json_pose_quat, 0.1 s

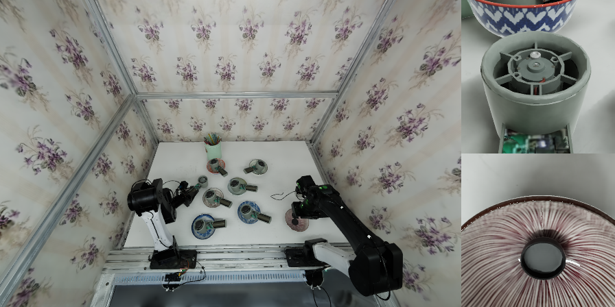R 157 -279 104, 1 0 -100, -4 -100 0, 47. L 341 253 34, 72 -64 -27, -66 -75 1, 36. Camera -122 58 896, 65 -2 -76, -2 -100 1
{"right": {"position": [0.157, -0.279, 0.104], "rotation": [0.001, -1.000, 0.021, -0.006], "gripper": 0.047}, "left": {"position": [0.341, 0.253, 0.034], "rotation": [0.219, 0.747, -0.278, 0.562], "gripper": 0.036}}

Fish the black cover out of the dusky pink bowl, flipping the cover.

{"right": {"position": [0.153, -0.281, 0.099], "rotation": [-0.002, -1.000, 0.025, 0.003]}, "left": {"position": [0.340, 0.252, 0.034], "gripper": 0.000}}
